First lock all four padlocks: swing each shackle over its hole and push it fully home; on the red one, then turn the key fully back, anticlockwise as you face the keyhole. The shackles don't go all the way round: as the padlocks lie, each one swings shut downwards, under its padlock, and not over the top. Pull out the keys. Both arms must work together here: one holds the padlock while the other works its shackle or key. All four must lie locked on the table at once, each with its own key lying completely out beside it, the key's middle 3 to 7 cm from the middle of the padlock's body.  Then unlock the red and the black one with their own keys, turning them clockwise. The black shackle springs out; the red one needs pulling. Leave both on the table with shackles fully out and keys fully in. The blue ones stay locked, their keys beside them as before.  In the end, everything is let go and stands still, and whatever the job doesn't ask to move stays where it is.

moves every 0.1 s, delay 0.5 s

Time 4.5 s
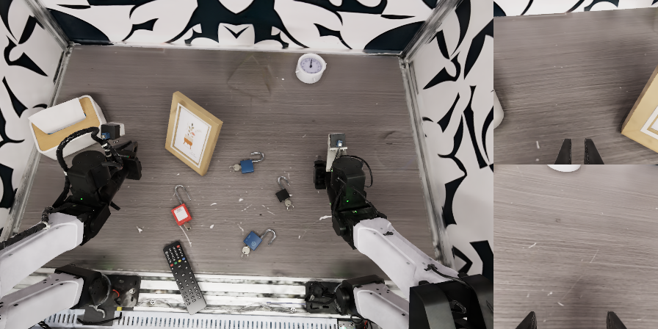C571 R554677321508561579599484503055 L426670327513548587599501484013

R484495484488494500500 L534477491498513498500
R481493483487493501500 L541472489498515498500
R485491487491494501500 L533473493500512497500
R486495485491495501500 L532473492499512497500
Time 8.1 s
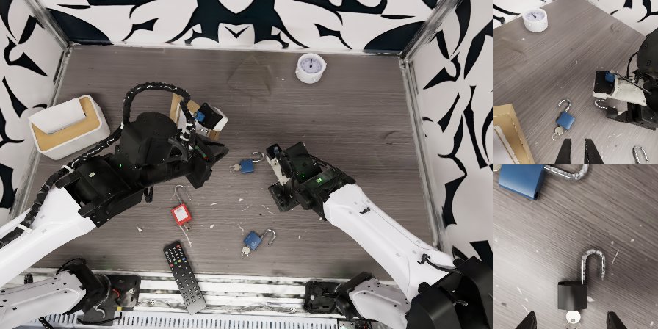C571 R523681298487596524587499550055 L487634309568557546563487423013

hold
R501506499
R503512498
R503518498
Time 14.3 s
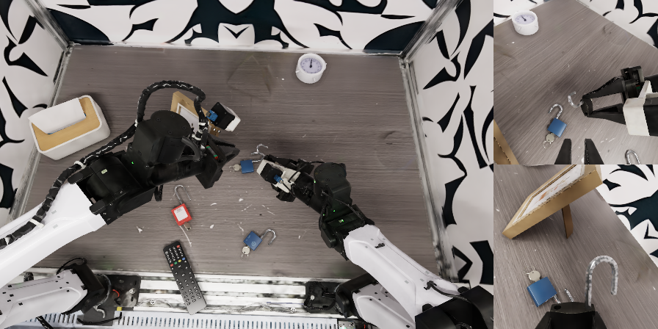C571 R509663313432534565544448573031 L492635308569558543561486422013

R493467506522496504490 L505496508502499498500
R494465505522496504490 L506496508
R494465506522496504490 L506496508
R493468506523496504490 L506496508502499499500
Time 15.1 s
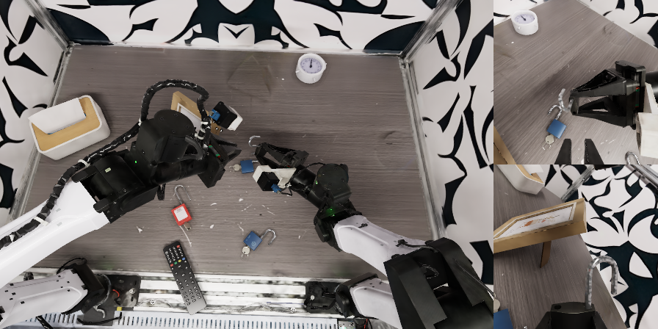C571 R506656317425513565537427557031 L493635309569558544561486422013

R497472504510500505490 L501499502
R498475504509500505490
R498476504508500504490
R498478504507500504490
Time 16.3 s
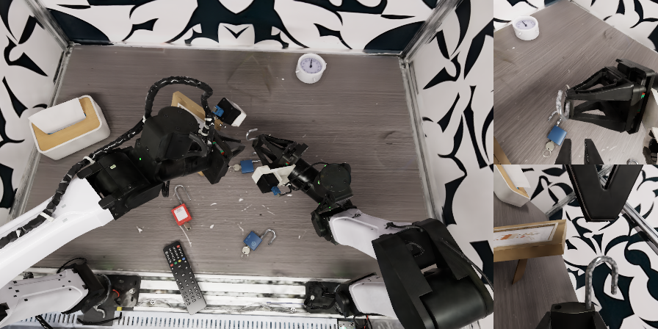C571 R504648319422499563537418544031 L495634310570556545561486422013

hold
hold
hold
hold
hold
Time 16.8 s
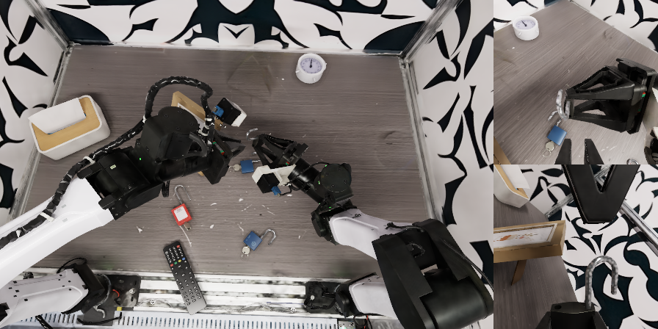C571 R504648319422498563538418544031 L495634310570556545561486422013

L504497502500500500493
L508495504500500500493
L511494505
L510495504
L509498504
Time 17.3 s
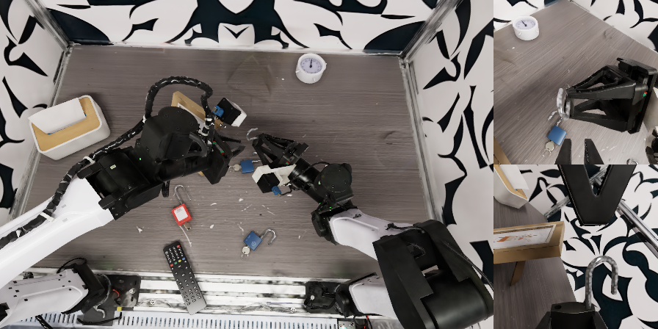C571 R504648319422498563538418544031 L495634310570556545561486422013

L508501504
L509507505
L509512506498499502500
L508514507498499502500
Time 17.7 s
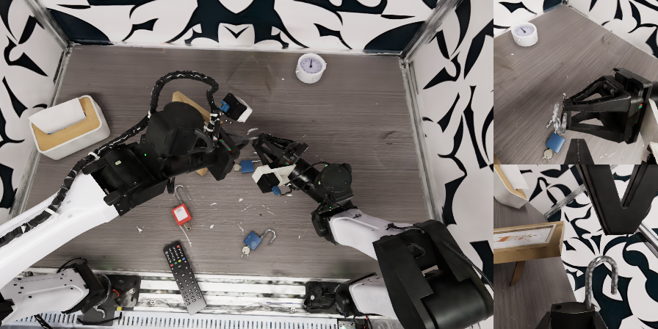C571 R504648319422498563538418544031 L499631312571554545561486422002

L507514508
L505507508
L503503508
L499499508501499499530
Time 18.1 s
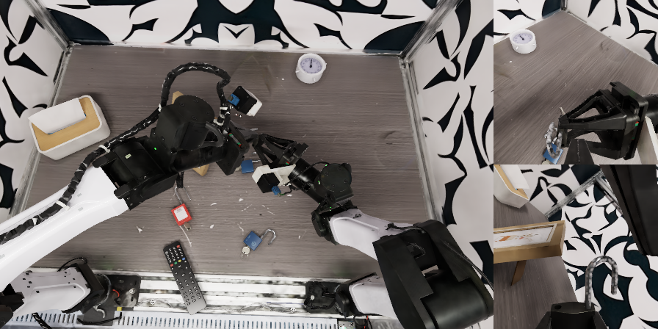C571 R504648319422499563538419544031 L503631314571555545561486422002

L496498508501499499530
L493501508501499500516
L492504508
L489508507
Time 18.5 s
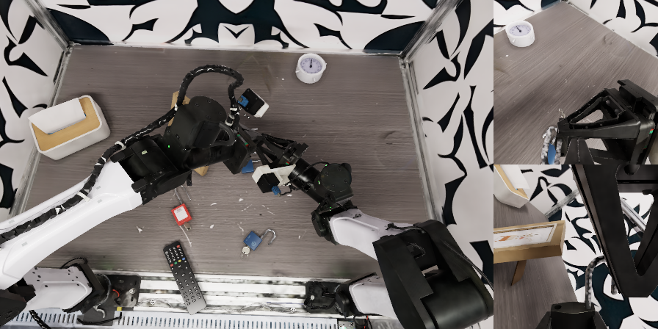C571 R504648319422499563538419544031 L505635316569557544561486422009

L487514504
L487518500
L486518496
L487513495
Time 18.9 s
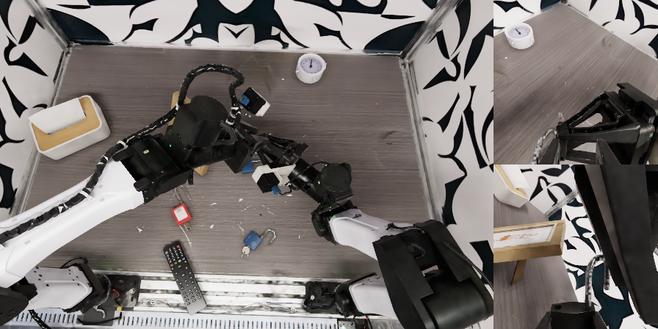C571 R504648319423499563538419544031 L505634317570556545561486422031

L487508494
R500498499 L487504494503502501500
R500498499 L488499495504502500500
R500498500 L489497495506504501487
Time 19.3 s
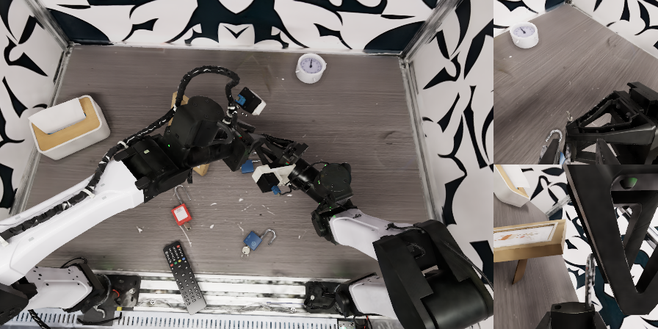C571 R504648319423499563537419545031 L503639318569556546562486423031

L489497495507505502487
L490498496506505502492
L491497496504504502500
L492497497503502501500
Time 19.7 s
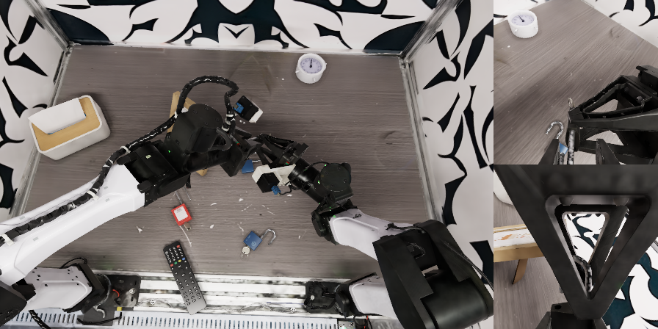C571 R504648319423499563537419545031 L502643316568558545562486423031

L492497497
L492497497
L492497497
L493497498
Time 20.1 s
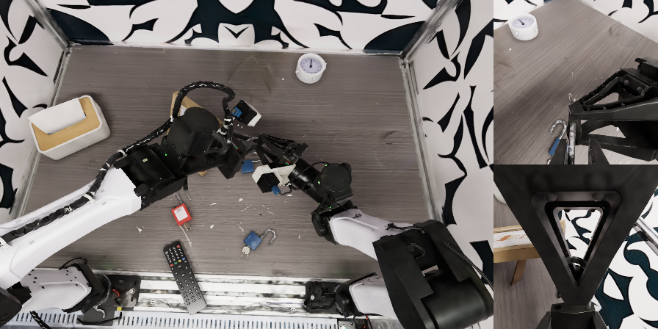C571 R504648319423499563538419544031 L501643316569557545560491421019

L495498499
L498501499
L500503499
L500503499
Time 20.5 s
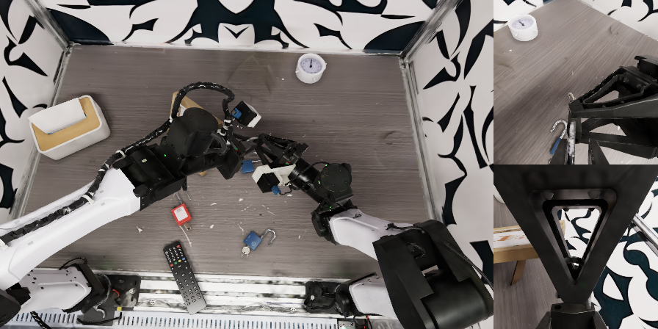C571 R504648319423499563538419544031 L500642316569556546560492420019

hold
hold
hold
hold
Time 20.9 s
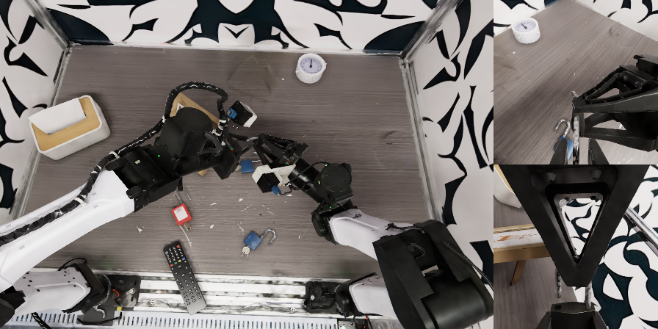C571 R504648319423499563538419544031 L499642315569556546559493420019

L500500501500500500482
L501500500500500500482
L501500500500500500495
hold
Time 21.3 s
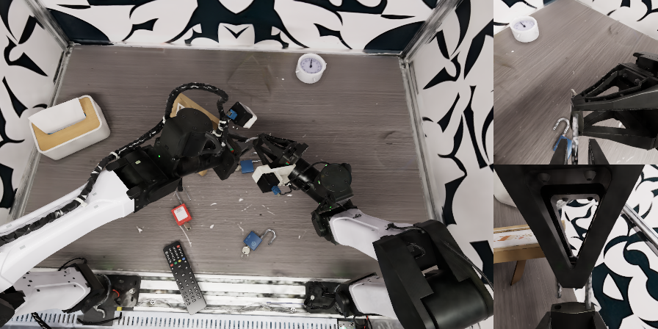C571 R504648319423499563538419544031 L499642315569556546559493420019

hold
hold
L502502502
L504503504
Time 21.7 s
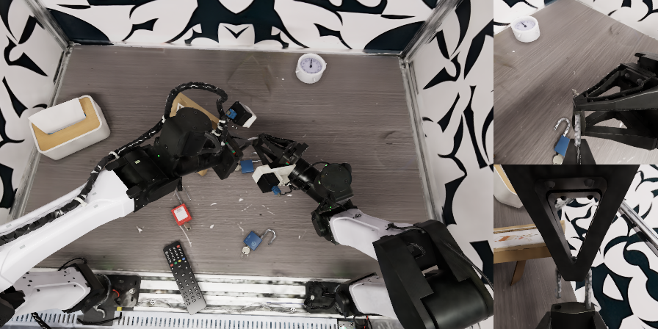C571 R504648319423498563538418544031 L498642316569556546559493420004

L505504504
L507506506
L509507507
L510508508
L509508507
R499500498 L508507506
R498499498 L507506506
R498499498 L506506505
R498499498 L505505504
R498499497 L503504502
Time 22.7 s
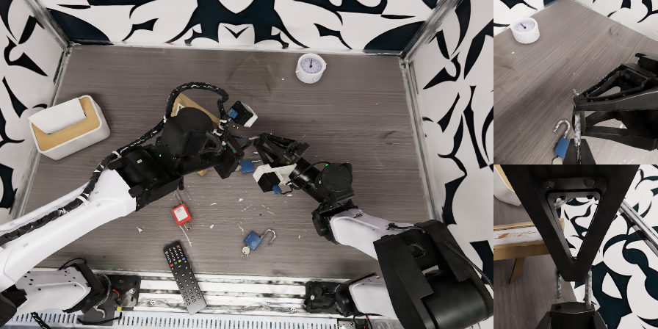C571 R505648320423499564538418544031 L499642316569556546559492420004

R498499497 L502502500
R497498496 L501502500
R497498496
R497498496
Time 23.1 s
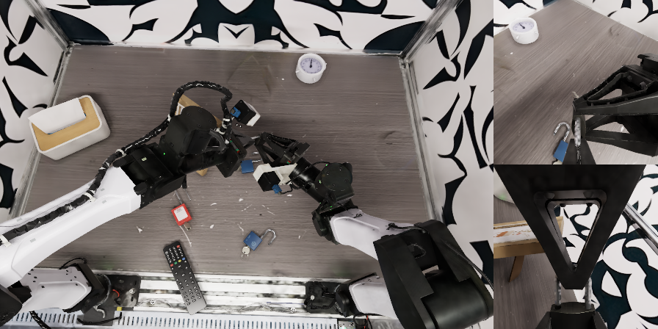C571 R505648320424499565538418544031 L501644317569556546559492420004

R497498496
R497497497
R497497497
R497497497 L501501500498499499497
R497497497 L501501500497499498497
R497497497 L501501500496498497497
R497497497 L502501500496497497497
R497497497 L502501499495497497497
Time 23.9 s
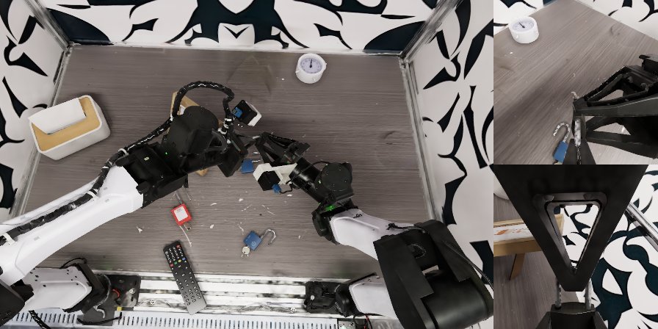C571 R506649320424500565538419544031 L501644317569556546559492420004

R498497497 L502501500495497497497
R498497497 L501501500496497497497
R498497497 L501501500496498497497
R498498497 L501500499496498497497
R499497498 L500500500495497496497
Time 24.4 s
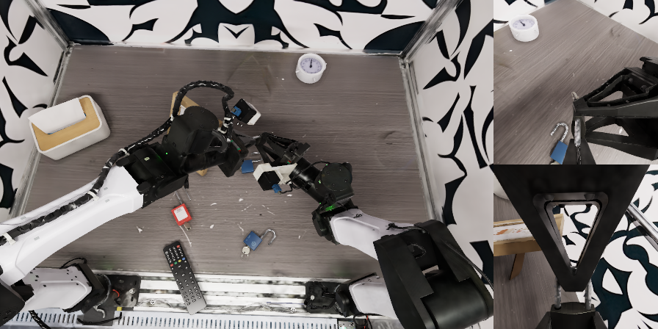C571 R506649320424500566538419544031 L501644317569556546561488422004

R500497499 L500498500495497496497
R500497499 L500498500495497496497
R500497499 L501499501497498497497
R500497499 L501500502499499498497
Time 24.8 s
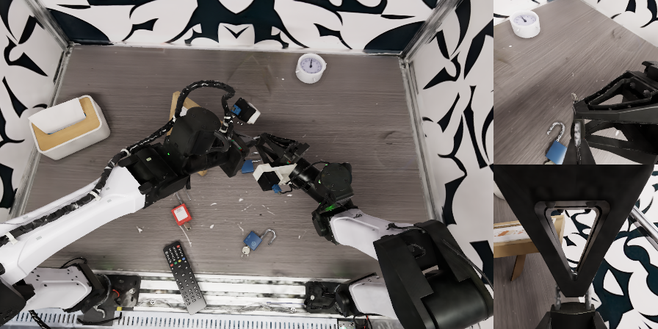C571 R505649320424500565538419545031 L502645317568557546564485424004

R500497500 L502500503500501499497
R500497500 L503501503501502500497
R500497500 L504502504503503501497
R499497499 L503502504504504502497
